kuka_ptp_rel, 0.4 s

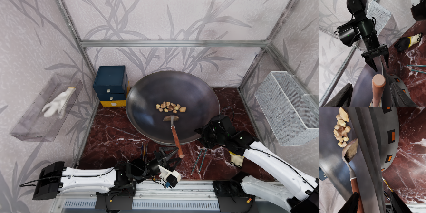R joints 34 59 45 -36 -9 94, 230 -124 171, 45 48 -76, -69 -36 -63, 44. L joints -79 46 15 33 -18 62, 99 4 246, 45 -89 2, -42 -23 -88, 56. Camera -117 70 881, 60 1 -80, 1 -100 -1

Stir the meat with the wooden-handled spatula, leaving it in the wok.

R: PTP_REL {A1 -1.87, A2 -4.58, A3 4.19, A4 -8.99, A5 -1.25, A6 -1.76}
R: GRIP(44.4)
L: PTP_REL {A1 2.07, A2 -9.47, A3 3.55, A4 -12.81, A5 2.10, A6 -0.11}
L: GRIP(56.4)
